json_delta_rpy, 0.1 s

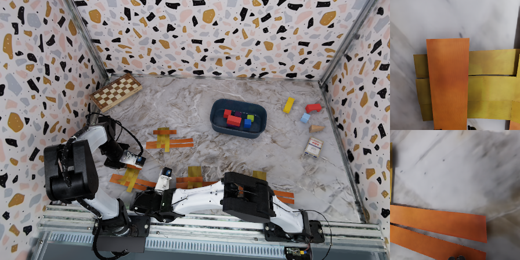R 125 203 16, 52 35 -77, -9 -88 -47, 0. L 236 335 27, -1 -12 -99, -98 22 -2, 16. Camera -143 18 893, 54 3 -84, 3 -100 -2

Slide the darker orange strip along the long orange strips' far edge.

{"left": {"position": {"x": -1.3, "y": 0.5, "z": 0.0}, "rotation": {"roll": 0.1, "pitch": -0.1, "yaw": 0.2}, "grip": 0.13}}
